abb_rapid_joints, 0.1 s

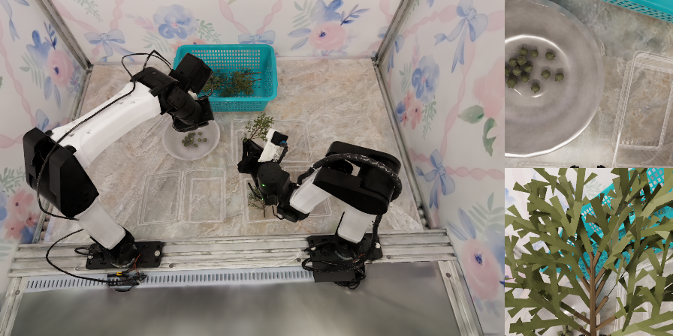R joints 60 98 20 72 40 43, 278 -44 133, 94 33 -9, 20 -75 -63, 7. L joints -36 97 87 -58 -6 -48, 327 84 175, 36 -15 -92, 18 -96 22, 12. Camera -169 -39 838, 46 -2 -89, -4 -100 0
T_ROB_R: MoveAbsJ [60.1,97.5,19.8,71.8,40.3,43.2], vmax, fine, tool0;
T_ROB_R: g_MoveTo 6.5;
T_ROB_L: MoveAbsJ [-36.4,96.6,87.4,-58.3,-6.2,-48.3], vmax, fine, tool0;
T_ROB_L: g_MoveTo 11.7;

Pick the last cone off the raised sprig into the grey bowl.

T_ROB_R: MoveAbsJ [60.0,97.4,19.7,72.8,39.9,42.9], vmax, fine, tool0;
T_ROB_R: g_MoveTo 0.0;
T_ROB_L: MoveAbsJ [-31.0,93.2,79.3,-49.1,-3.0,-35.5], vmax, fine, tool0;
T_ROB_L: g_MoveTo 0.0;
